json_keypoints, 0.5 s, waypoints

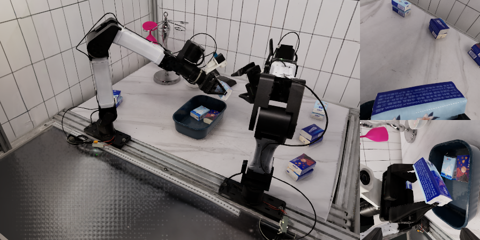R 268 -124 233, 27 83 -49, -5 -49 -87, 75. L 302 -49 174, 38 -78 -50, -81 -54 23, 65. Camera -589 -391 718, 69 41 -59, 52 -86 1
{"right": {"points": [235.2, -223.9, 291.2, 270.8, -101.0, 274.0, 265.6, -147.9, 191.3]}, "left": {"points": [256.1, 44.5, 234.3, 267.4, -72.0, 184.1, 336.3, -25.7, 164.6]}}

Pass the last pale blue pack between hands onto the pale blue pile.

{"right": {"points": [268.5, -224.7, 287.5, 312.3, -103.1, 285.6, 280.3, -130.6, 199.6]}, "left": {"points": [257.6, 41.4, 239.0, 287.0, -80.8, 235.5, 342.1, -43.6, 201.2]}}
